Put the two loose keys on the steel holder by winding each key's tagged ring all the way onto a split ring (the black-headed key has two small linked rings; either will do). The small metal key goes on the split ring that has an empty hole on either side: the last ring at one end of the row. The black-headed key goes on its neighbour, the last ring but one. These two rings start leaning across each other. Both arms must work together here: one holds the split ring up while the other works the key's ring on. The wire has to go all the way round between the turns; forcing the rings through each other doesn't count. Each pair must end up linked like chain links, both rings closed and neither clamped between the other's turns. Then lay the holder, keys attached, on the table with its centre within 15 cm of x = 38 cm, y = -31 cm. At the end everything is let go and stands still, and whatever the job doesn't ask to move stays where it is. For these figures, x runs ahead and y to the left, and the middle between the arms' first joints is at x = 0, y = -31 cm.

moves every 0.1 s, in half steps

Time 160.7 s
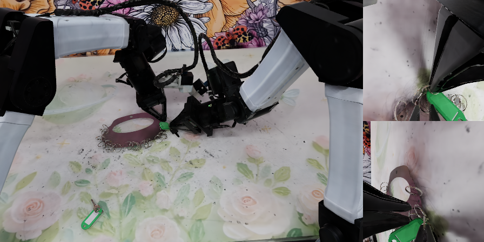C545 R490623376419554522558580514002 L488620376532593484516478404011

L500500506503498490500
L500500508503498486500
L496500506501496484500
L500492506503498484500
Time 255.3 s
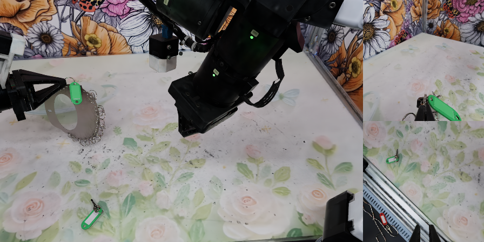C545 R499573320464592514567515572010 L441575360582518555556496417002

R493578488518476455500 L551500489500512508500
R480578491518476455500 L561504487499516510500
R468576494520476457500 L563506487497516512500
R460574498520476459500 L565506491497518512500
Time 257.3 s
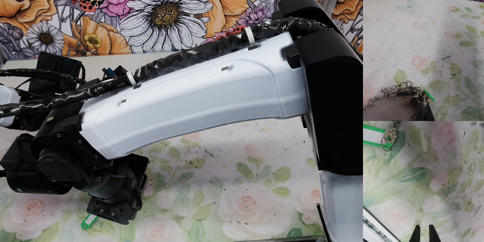C545 R477608314509593535528464589010 L479601356582551526531498405002

R512498501501498490500 L534532530513512511500
R508504500500500492500 L532536530513510511500
R506506500 L528538532515508513500
R502504500 L520546529513506515500
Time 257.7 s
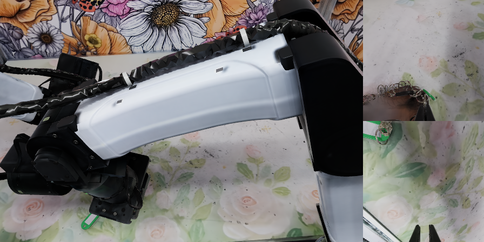C545 R478608315512593535526463589010 L482606361580554528529507405002

L517550527511506515500
L513550523509504515500
L511546515505504512500
L508542506503504512500
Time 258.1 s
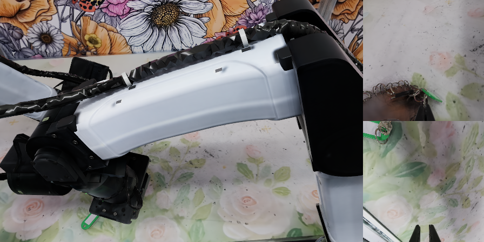C545 R478608315513593535526463589010 L484612367575557534528519406002

L506542502501504512500
L504534498498504508500
L504536496498504508500
L504536494496504508500
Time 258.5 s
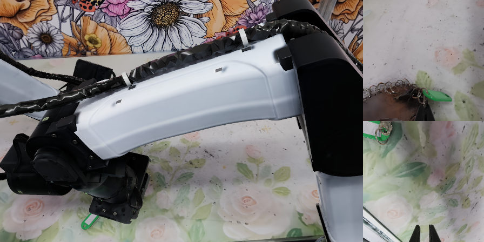C545 R478608315513593535526463589010 L484615369572558537527525407002

L504536494496504508500
L504538492495504510500
L502542494495502510500
L502544492495502510500
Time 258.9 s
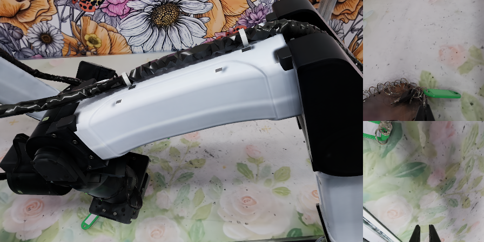C545 R478608315513593535526463589010 L484616370570559540527531409002

L503542490492502508500
L501538486490504507500
L499536482486504505500
L501536480486504505500
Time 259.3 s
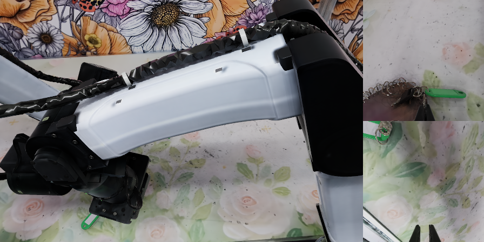C545 R478608315513593535526463589010 L484616371569559543527534410002

L501534480484504503500
L501534478484506503500
L501534478484506503500
L499530478486504503500
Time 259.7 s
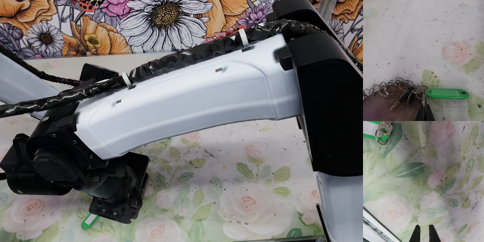C545 R478608315513593535526463589010 L485618371568560541526533409002

L499522480488504501500
L501514482490504501500
L503510486492504500500
L503506488494502498500
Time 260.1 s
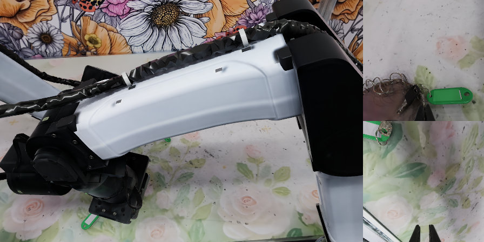C545 R478608315512593535526463589010 L484620370568562539525530408003

L502504492
L502502494
L500502496
hold
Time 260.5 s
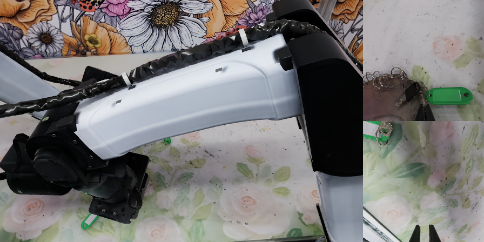C545 R478608315512593535526463589010 L485621369569563537525527407003

hold
hold
L498500504
L498500506
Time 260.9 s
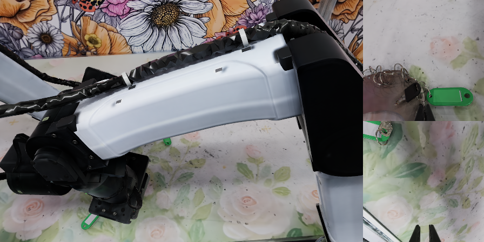C545 R478608315512593535526463589010 L485621368569562536525526407003

L498498506
L498498506
L498498506
L498498506
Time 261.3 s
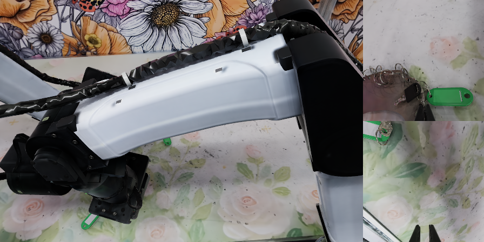C545 R478608315512593535526463589010 L485621368569562536525526407003

L498498506
L498498504
L498498504
L498498504
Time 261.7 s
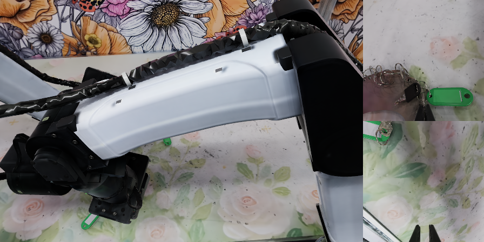C545 R478608315512593535526463589010 L485621368569562536525527407003

hold
L500498504502500502514
L500498504502500502509
L502496504
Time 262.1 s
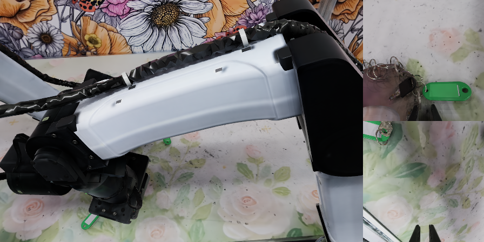C545 R478608315512593535526463589010 L484623368567565536525526407013

L508482508506502494500
L508482506506502494500
L508482506506502494500
L508482506506502494500
L504476504506502494500
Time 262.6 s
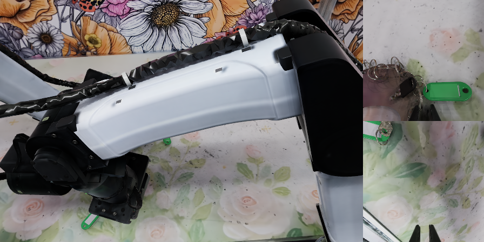C545 R478608315512593535526463589010 L484623368567565536525526407012

L500470502504502494500
L496464498504502496500
L494458496504504496500
L492462500498512506500
